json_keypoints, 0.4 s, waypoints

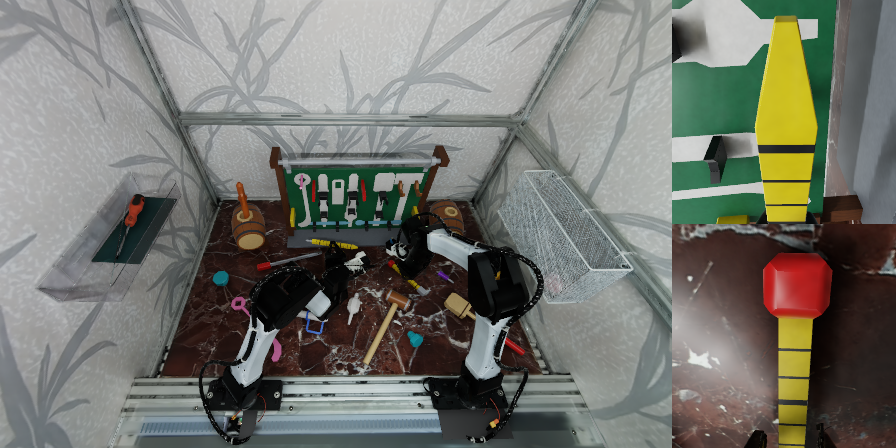R 358 -197 27, 3 6 -100, 65 -76 -2, 25. L 427 65 107, 99 10 -5, -5 4 -100, 12. Camera -116 67 883, 64 -1 -77, -1 -100 1
{"right": {"points": [353.8, -204.4, 146.8, 343.4, -180.3, 27.6, 372.5, -214.6, 26.6]}, "left": {"points": [307.6, 53.6, 112.3, 426.0, 65.9, 90.8, 427.7, 64.6, 122.3]}}

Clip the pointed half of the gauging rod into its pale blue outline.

{"right": {"points": [346.7, -207.5, 181.9, 333.5, -184.6, 62.6, 363.6, -219.6, 61.5]}, "left": {"points": [346.5, 53.6, 97.2, 462.5, 84.2, 87.4, 462.5, 84.3, 107.4]}}
